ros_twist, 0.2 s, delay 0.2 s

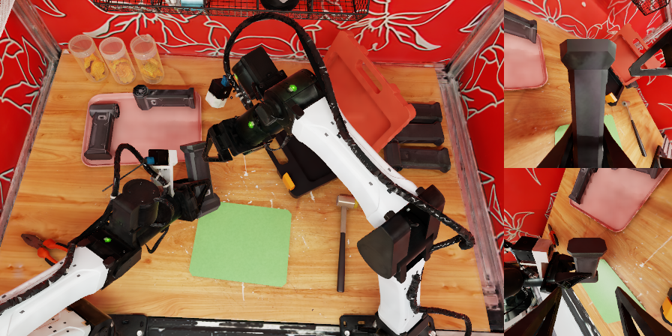R 325 47 209, -6 61 -79, 54 -65 -54, 73. L 289 95 126, 69 -57 -45, -28 -78 56, 30. Camera -2 -4 852, 41 -1 -91, 0 -100 2

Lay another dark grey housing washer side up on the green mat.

right_twist: {linear: {x: 0.001, y: -0.002, z: -0.006}, angular: {x: -0.01, y: 0.01, z: 0.00}}
right_gripper: {position: 0.074}
left_twist: {linear: {x: 0.000, y: 0.000, z: 0.000}, angular: {x: 0.00, y: 0.00, z: 0.00}}
left_gripper: {position: 0.000}
